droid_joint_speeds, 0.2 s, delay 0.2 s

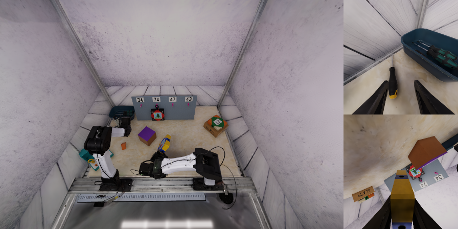R joints 85 100 65 -45 58 -67, 175 12 136, 85 1 -52, 29 82 49, 30. L joints -3 111 53 15 -46 -32, 445 403 78, 56 69 -45, 77 -64 -3, 50. Camera -142 -67 893, 66 0 -75, 0 -100 0

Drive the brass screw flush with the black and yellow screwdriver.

[0.00, 0.00, 0.00, 0.00, 0.00, 0.00, 1.00, 0.00, 0.00, 0.00, 0.04, 0.00, 0.05, 0.42]
